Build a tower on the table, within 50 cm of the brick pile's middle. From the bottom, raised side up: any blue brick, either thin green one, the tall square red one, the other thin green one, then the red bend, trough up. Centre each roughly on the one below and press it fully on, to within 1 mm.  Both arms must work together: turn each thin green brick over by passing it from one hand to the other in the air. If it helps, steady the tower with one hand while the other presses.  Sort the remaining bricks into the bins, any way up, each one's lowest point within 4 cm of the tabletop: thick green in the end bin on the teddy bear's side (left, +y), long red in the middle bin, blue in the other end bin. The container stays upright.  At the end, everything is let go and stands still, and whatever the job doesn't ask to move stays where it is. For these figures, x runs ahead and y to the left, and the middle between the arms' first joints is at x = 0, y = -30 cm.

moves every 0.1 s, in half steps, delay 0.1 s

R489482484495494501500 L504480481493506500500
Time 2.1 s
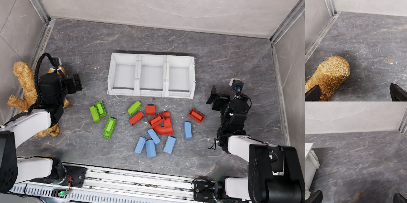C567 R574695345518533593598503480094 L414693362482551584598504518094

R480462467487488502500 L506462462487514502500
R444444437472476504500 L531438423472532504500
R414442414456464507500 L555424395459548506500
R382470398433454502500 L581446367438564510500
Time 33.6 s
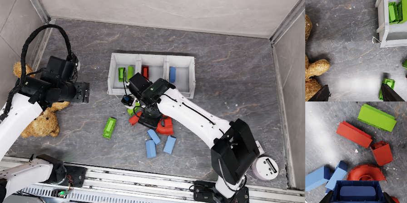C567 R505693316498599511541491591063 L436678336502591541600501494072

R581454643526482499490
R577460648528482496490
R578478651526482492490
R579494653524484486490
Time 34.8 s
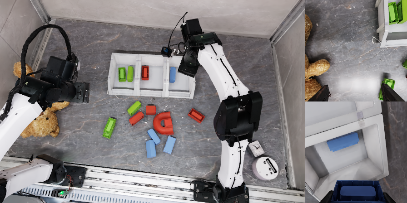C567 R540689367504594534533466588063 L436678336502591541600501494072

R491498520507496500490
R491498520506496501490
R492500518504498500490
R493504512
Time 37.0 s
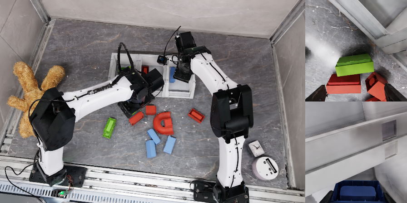C567 R537707372503592538530463588065 L486704332489599510573501568080

R502498492 L488492505505482508500
R502478492 L489490503503490506500
R502450492 L487494502502494508500
R500420496 L487494502502496508500
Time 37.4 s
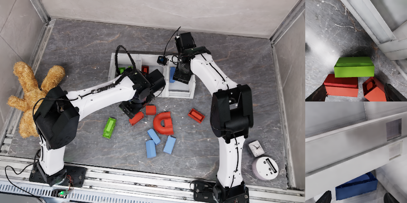C567 R537707371503593538530463588070 L486705333488599510566501575080

R514410460494508503500 L488496500502496508500
R528414421485514505500 L491498499501498505500
R544436363473522507491 L494502499
R552446333467528508491 L497504501
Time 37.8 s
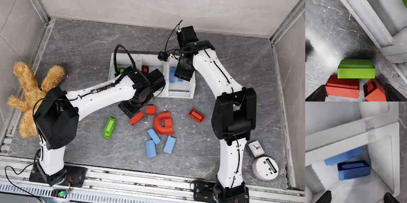C567 R538697367503594535533466588069 L484703333485598511565501576080

R551470319462534513489
R551492319460538513493
R546526332460540513500
R539550340462538513500
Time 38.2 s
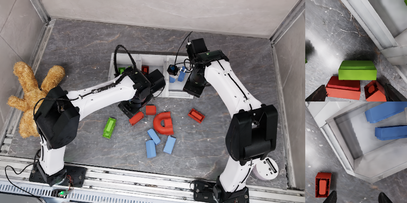C567 R546694342505598518546482587056 L484704333484598511565502576080

R525554383472530512500
R514548422482524510500
R500520472497516510500
R496500491504510509500
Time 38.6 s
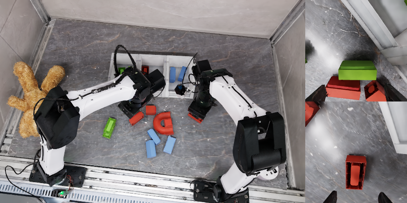C567 R551705324506600499557497582056 L484704333484598511565502576080

R494488499505506508500
R496486495503506506500
R498486492500506507500
R499486490500504507500
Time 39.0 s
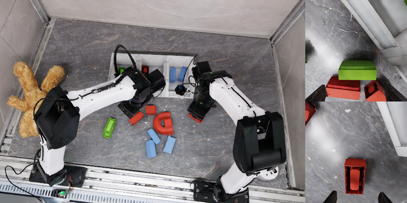C567 R550706324504600501559497581056 L484704333484598511565502576080

R499488490500504504500
R501492491
R501496491
R501500491
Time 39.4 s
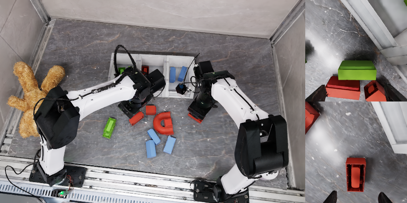C567 R550704324502600502560497580056 L484704333484598511565502576080

R501502491
R501500494
hold
hold
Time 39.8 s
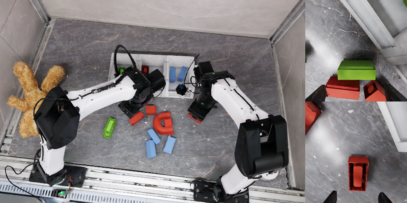C567 R550704323502600501561498579056 L484704333485598511565502576080

hold
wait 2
L495516504
L490534508
L488552509
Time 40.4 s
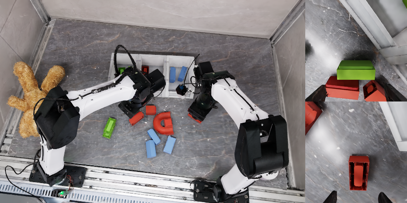C567 R550704323502600500561498579056 L484704333485598511565501576080

L485562510
L487556513
L490548513
L494534510
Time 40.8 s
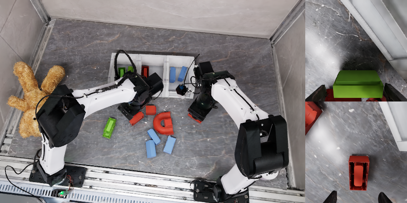C567 R550704323502600500561498579056 L483712334485598511565502576080

L493528508
L492522505
L491518504
L489512503498498503471
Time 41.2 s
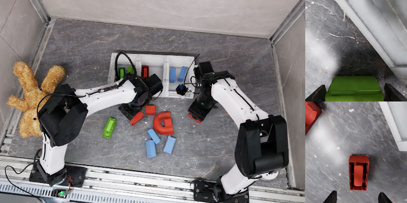C567 R550704323502600500561498579056 L483715335486598512565500576080

L490510501498498503471
L491506499498498503484
L491504499498498503488
L491482499498498503488
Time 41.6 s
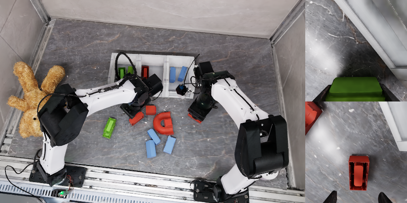C567 R550704323502600500561498579056 L483715335486598512565500576063

L491460499498498503488
L486416508501494503490
L484376519503488499490
L470350547508474498490
L454336570514462496490
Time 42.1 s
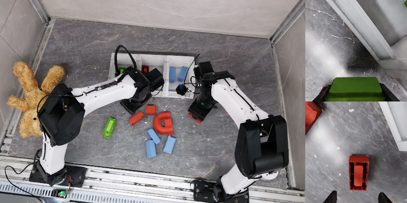C567 R550704323502600500561498579056 L484706338485598511564501577063

L435356599516452496490
L420388615516448500490
L415454624510450506490
L419508629507452509490
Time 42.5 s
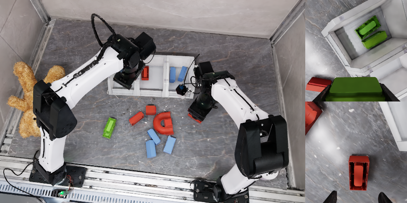C567 R550704323502600500561498579056 L478683357491597520544486589063

L436548592501464510490
L454554561500474507490
L478528526502486504490
L493506517506492501490
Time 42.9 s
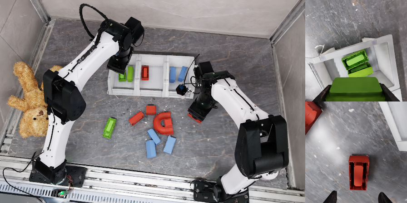C567 R550704323502600500561498579056 L468689371484597517528488595063

L499498509506496501490
L500498504505496503490
L498498503505496503490
L498498503
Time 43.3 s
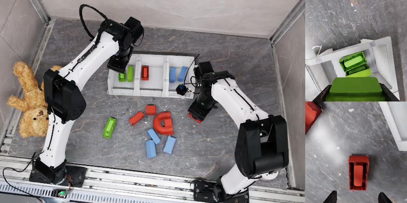C567 R550704323502600500561498579056 L468690372484597518527486595063

L498500503
hold
hold
hold
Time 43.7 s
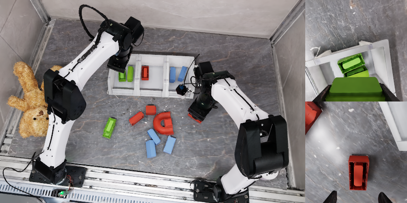C567 R550704323502600501561498579056 L467690373482596520525485596063

hold
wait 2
R502520501 L500520500499502497490
R502538501502498501500 L500542500500504493490
R502556501 L500558500500504493490
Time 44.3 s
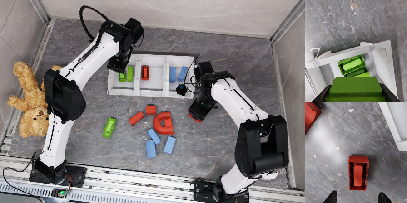C567 R550704323502600501561498579056 L467693372481596518525487596063

R502566501 L510544506507506488490
R500560507 L518516517514504485490
R500558507 L518502520515504483490
R500550504 L519488523514504485490
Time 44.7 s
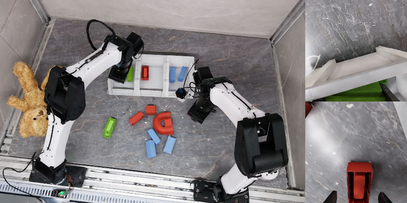C567 R550711323502600502561497579056 L466707370479597515526491596063

R499544502 L517488519511504486490
R500536500 L513490513507504488508
R501530498 L512490512506504490500
R500526496496498500462 L511490509503504490514
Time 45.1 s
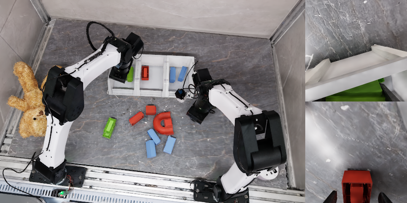C567 R550714324502600504561496579056 L466707371482597519526486596063

R501524494494498499462 L511488509503502490508
R502522492494498499479 L508474507502502492500
R502520492494498499488 L507458504501502494500
R502498492494498499488 L503430502501502494500
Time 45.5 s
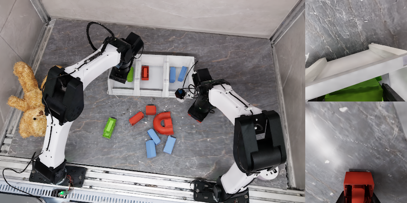C567 R550714324502600505561495579031 L467707372483597520526485595072

R501476491494498499488 L503404502501502494500
R486436504497510498490 L478390471498530499500
R471398518502520497490 L449388437495556504500
R439382548511548497490 L419404401496590511500
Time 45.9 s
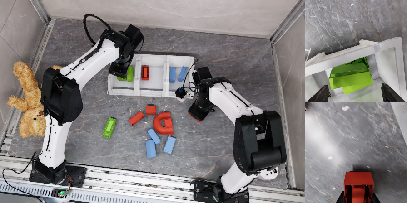C567 R550710325502600503562496578031 L467697372486596522531483594072

R411386561518570497490 L410414393502614513500
R391410570520594502490 L415434401509630517500
R387444577519612507490 L427450415515640518500
R390474584517624515490 L431458420521642524500
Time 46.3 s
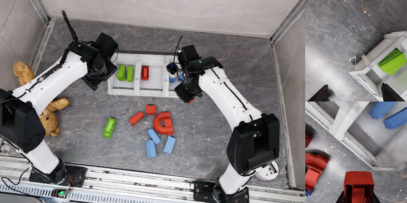C567 R532690338502598518582488556031 L451686353490596525573490568072

R390484591521628519490 L429460419525642529500
R388492599522620525490 L443456431525616524500
R389500602523612528490 L456456448523592520500
R414520582517588522490 L484468479516562512500
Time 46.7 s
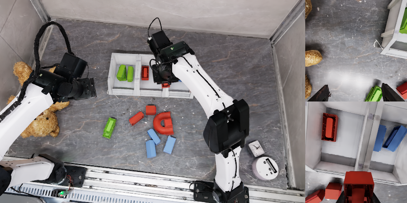C567 R511686354503596527600496505031 L438681337497593536599498515072

R439536559511568516490 L499484495508538507500
R475534530503544506490 L509492505503522502500
R493520517503528502490 L509494505504514498500
R501510510503516499490 L508494507502508497500
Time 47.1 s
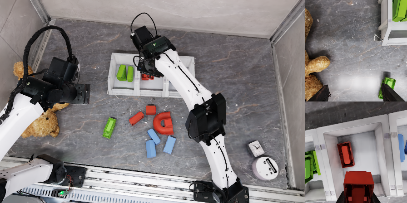C567 R500689363503595531597505475031 L436679335499592539600502496072

R502504508504510498490 L506494506503506495500
R500506507504506498490 L505492508505504496500
R499504509 L505492508
R498506508 L504492505
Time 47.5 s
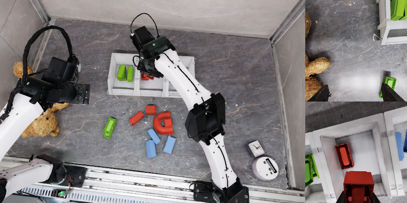C567 R501689363504595531595506470031 L436679335501592539600502493072

R497506505 L502494504
R498508503 L502496501
R497506501 L500496500
hold
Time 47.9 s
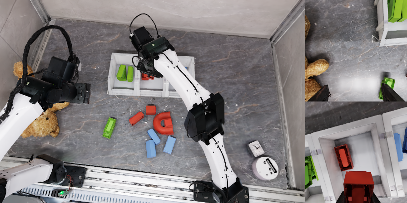C567 R501690364506595532595505469031 L437679336502591540600501493072

hold
hold
hold
hold
R502532504
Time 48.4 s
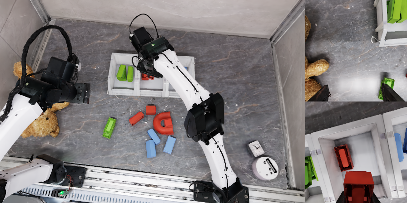C567 R501690364506595532595505469031 L437678336502591541600501493072

R504566505
R508582502501500498490
R507564509506500501490
R498532520512500507490
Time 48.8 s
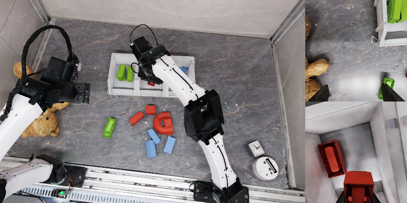C567 R502704362509596527595500469031 L437678336502591541600501493072

R497516521514500508490
R498502520512500507490
R499496513509498505490
R500486512507498504507
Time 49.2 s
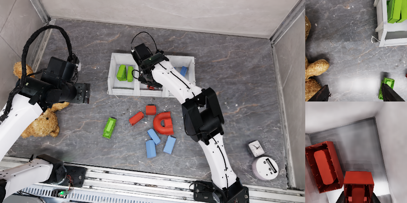C567 R501710363507595530595502469031 L437678336502591541600501493072

R503488506505498503500
R506486501503498502514
R507486500502498501507
R508468498
